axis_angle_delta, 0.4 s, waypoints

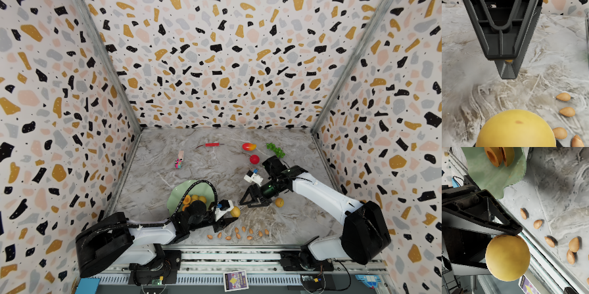R 174 -60 157, -25 76 -60, 17 -58 -80, 64. L 149 -4 119, 30 -91 -29, -95 -31 0, 44. Camera -137 54 876, 65 -1 -76, 0 -100 1

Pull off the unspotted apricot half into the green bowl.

right position: -0.6 0.3 0.0; rotation: 0.58 0.61 0.55 1.8; gripper: 6.5
left position: 0.0 0.0 0.0; gripper: 4.2
